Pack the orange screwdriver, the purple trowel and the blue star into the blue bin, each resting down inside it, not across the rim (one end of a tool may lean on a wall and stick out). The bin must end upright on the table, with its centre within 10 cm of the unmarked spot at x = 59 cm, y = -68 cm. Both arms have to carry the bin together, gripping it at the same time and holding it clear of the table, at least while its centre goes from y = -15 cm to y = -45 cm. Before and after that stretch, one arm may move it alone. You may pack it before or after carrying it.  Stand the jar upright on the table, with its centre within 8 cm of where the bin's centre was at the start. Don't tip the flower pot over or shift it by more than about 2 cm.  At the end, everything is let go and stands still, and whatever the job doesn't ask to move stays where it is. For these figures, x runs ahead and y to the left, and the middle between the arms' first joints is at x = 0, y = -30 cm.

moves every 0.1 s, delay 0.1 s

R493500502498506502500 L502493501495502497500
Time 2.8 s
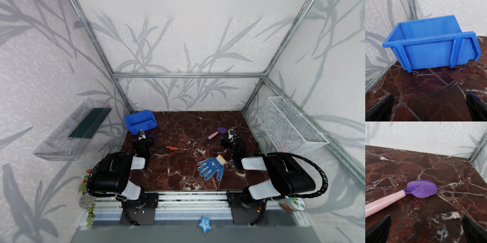C550 R590676361506535593599486498094 L427675357459532586591509540093

R487499504496513504500 L504486503489504494500
R475497509494525508489 L507469509481511490489
R472496511492537512489 L508458513473516488489
R473503509488547514486 L505468513468524495487
R479515502483553513492 L506488507465532503492
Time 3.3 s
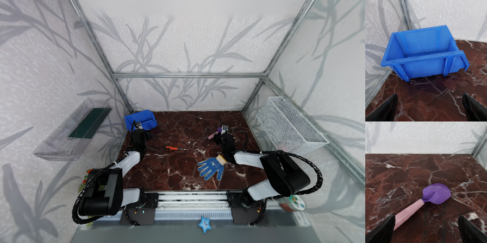C550 R575672366517540590599496484082 L427659364469543585595506531081

R486525494480556511488 L505511500469535511492
R490530486479556509492 L505518500475535515500
R494529481480552507490 L502514506484538519494
R493524479481549505494 L497501515492541523495
R499518475484540502495 L492495523498544525492
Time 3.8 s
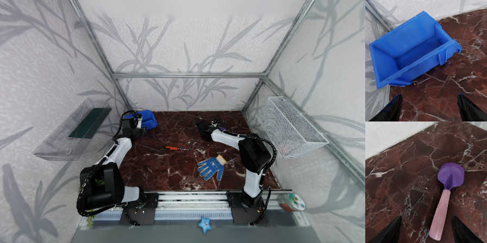C550 R558676375546562564577509436065 L424659367491565575597523492070

R505513471486531498500 L492495526501546527494
R514510468488521496500 L494500527501547528493
R516506471490512494500 L495505525501548528495
R514504477492507494500 L496506522502543525494
R510503484493503494500 L497505518502539522500
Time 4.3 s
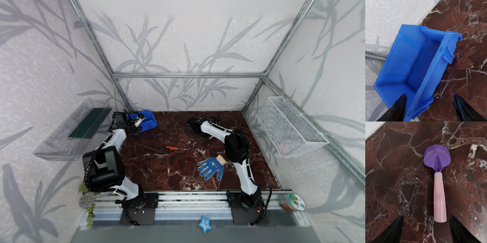C550 R556679372558569543553507416062 L417662377508568573570549448059

R508502488494502495500 L500502512502531516500
R507502490495501495500 L502499509502524512500
R505503492496501495500 L503497504502516506500
R504503494496500496500 L504497501501510503500
R503502496498500497500 L503497501501507500500
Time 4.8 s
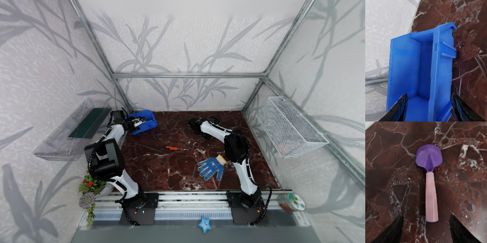C550 R557680369561569538551502414062 L415664381516570570541560431056

R502499499 L502496501501505499500
R501497500 L502495502501503499500
R501498501 L502495502501503498500
R501498501 L502496502
R501498502 L501498501
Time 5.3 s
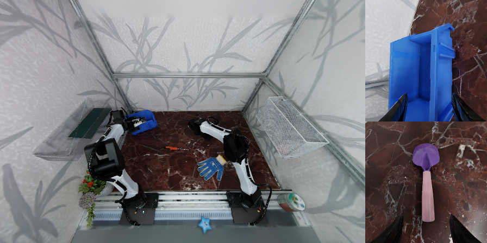C550 R558681368562569537551500414062 L415663382519569570538560430056

R501498502
R501498501
R501498501
R500498501
hold
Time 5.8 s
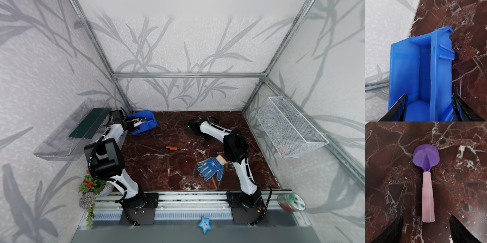C550 R558680368563568537551500414062 L416663382521569569538560429056

hold
R506506503 L501504502494500499500
R512514506 L503508504487500498500
R517523508 L504514507479500497500
R518526511 L505516506474500496500
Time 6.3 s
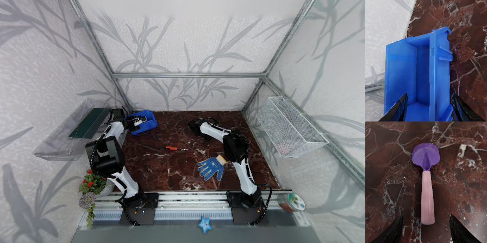C550 R559683368563568537552499414062 L417665384523573564538554425056

R514526511 L505524504475499497500
R508526510 L508534499477499498500
R504524508 L509540491481498498500
R503524506 L506536492486497499500
R503519503498499499479 L504522493492497501483
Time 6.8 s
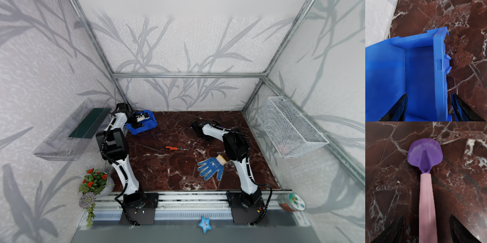C550 R563691371562568539551502414062 L418673389528584547539535415056

R504514501498499499479 L503510496495498501483
R504509501498499499489 L503506496497498502491
R504508500 L503506496497498501500
R504507500 L502506496497498501500
R505506499 L503505496497499501500
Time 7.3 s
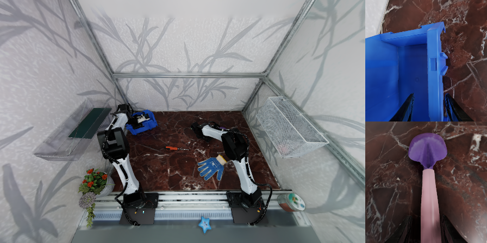C550 R563694372562568539552502415041 L419675389527585545540532414040

R505506499498500499460 L503505496497499501460
R503505499498500499460 L502505496497499501460
R501504499499500500479 L501505496498499501482
R500504499499500500478 L499504496498500500489
R500504499499500500478 L499504497498500500489
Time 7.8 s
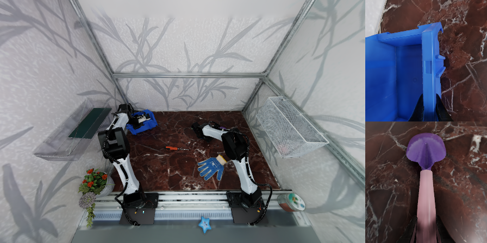C550 R564694372562568539552501415024 L419676389526586544540532414011

R500504499 L500503497498500500489
R500490499 L506493491
R500476498499498500490 L512482485498502500490
R500457491499485500490 L522468476497504500490
R499440486499472500490 L529454469497506499490
R494423482501459502490 L537446461497509498490
R483412490505452506490 L539442458498511497490
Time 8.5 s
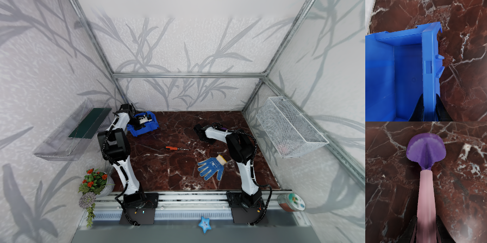C550 R568690364560569541564490424024 L425673382528589536539524411011

R474418490506447507490 L541451451499514497490
R468429485505444506490 L544463444498518496490
R462440477503441505490 L546475438498521496490
R457443471503440505490 L547480438499523496490
R453444465504439506490 L545481438503524495490
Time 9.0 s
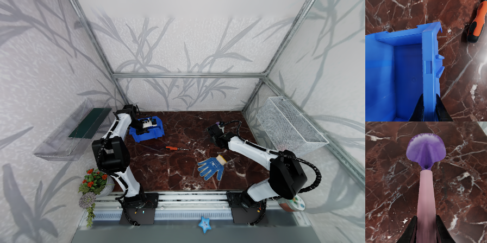C550 R567667353525573564596491473024 L440663360533592521524513404011

R451445460504439507490 L544480439506524495490
R451447455503439507490 L541480439507524494490
R451450450502439506490 L539481440508523494490
R450454447501439506490 L537484439507522493490
R448453447501438507490 L535487437506521493490
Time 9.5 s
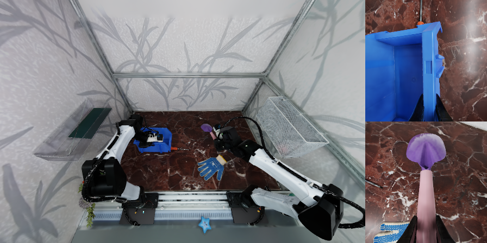C550 R556654337479576561592494540024 L454662333537592509497511401011

R438453451503439509490 L532488440505518493490
R430455453504439510490 L531489445505515493490
R423466462504445511490 L526489459504511493490
R422476471503452510490 L521490471503507493490
R437479480503464511490 L515491486502503493490
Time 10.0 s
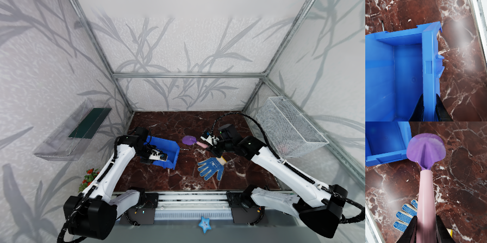C550 R536648323448580530547498588024 L464661310539592504477514404011

R450475485504473512490 L511491495502501493490
R467468489505482514490 L511490500503502493490
R475466492505487514490 L511489502503502493490
R481466494505491514490 L511489502503502493490
R482467495505493513490 L510489503503501493490
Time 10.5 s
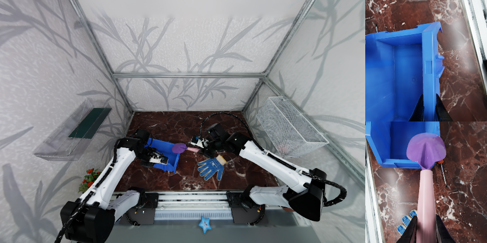C550 R525651320443581515526500597024 L465662307539592502476512404011

R483468495504494513490 L509489503503501494490
R483468496504494513490 L507491503503501495490
R484470496504494512490 L505493504503501497490
R488476496504495510490 L503494504503501498490
R493484496502497507490 L501495504
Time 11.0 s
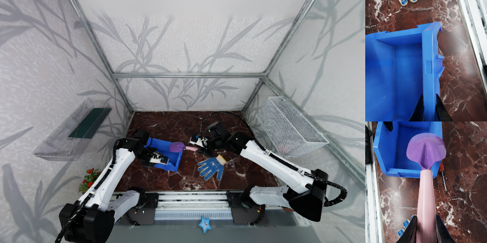C550 R522646320437576514522500598024 L467660306544590503476514404011

R497491498501499504490 L500497504
R499498499 L499499503
hold
hold
R501502501
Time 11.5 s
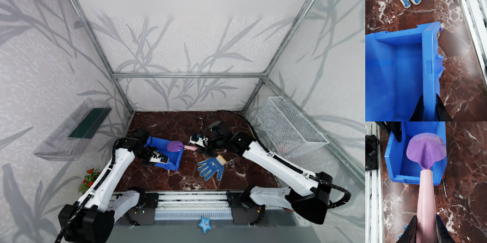C550 R521642319433572514520499598024 L467659307545589504476516404011

R501502500
R501502500
R501502500
R501502501
R501502501
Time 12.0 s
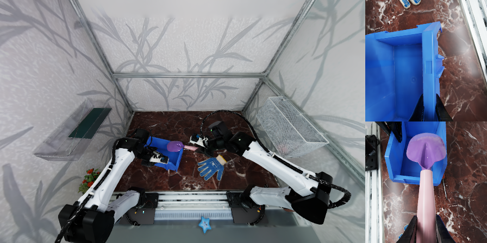C550 R521642319433572514520499598024 L467659307545589504476517405011

R501502501
R501502501
R501502501
R501502501
R501502501
R501502501
R492509502498500497490
R482517503496500495490
R469527506493499493490
R460533510491500491490
R458533512492501492490
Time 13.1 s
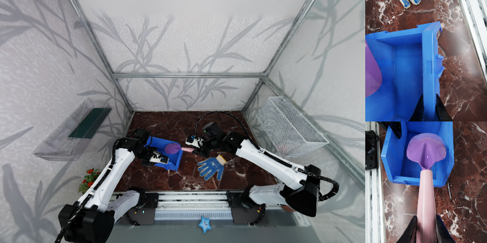C550 R515648319437577509519503598024 L467659307545589504475517405011

R458531512493501492490
R464527509495501494490
R468525509496501496490
R475523506497501497490
R477521506
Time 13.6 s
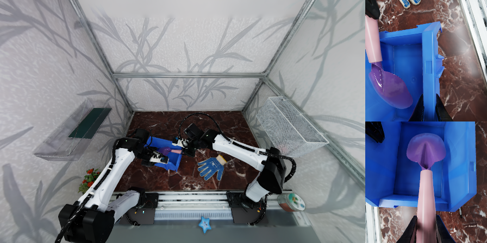C550 R500660322444583502519510598024 L467659307545589504475517405011

R479518505
R481515505500501499490
R487510505501501499514
R492505504501500499513
R496503503500500499511
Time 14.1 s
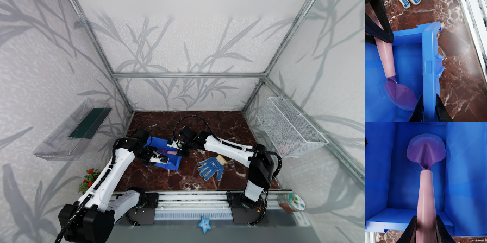C550 R493666323445584502519511598029 L467659307545589504475517404011

R499504502
R500507501
R501509500499500497500
R505498500499500497500
R509485500
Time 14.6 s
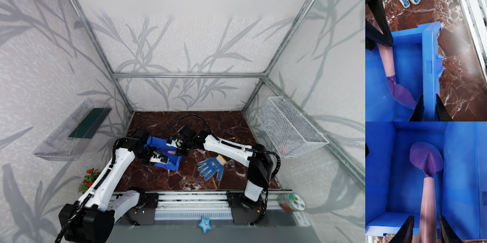C550 R492665324444583503520510598035 L467659307544590504475517404011

R510468504498500499500
R511457507
R503458521495502503511
R495466532491502505511
R484486533488502505513
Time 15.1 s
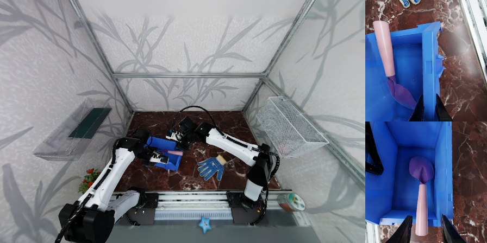C550 R491650330441580506522509597042 L467659307544590504475517404011

R480503527486502504507
R483511511486500503507
R486508503488500503500
R493502497492499502500
R497498495494499502500
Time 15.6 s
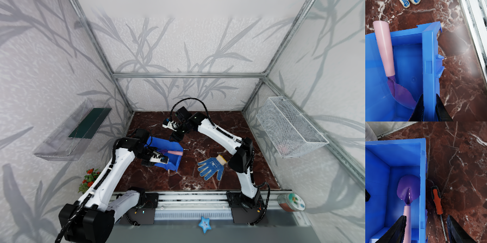C550 R483649342436577501525519595055 L467659307544590504475517404011

R500499494495499501500
R502500495496499501500
R502501495496499500500
R502501495497499500500
R501501496497499500500
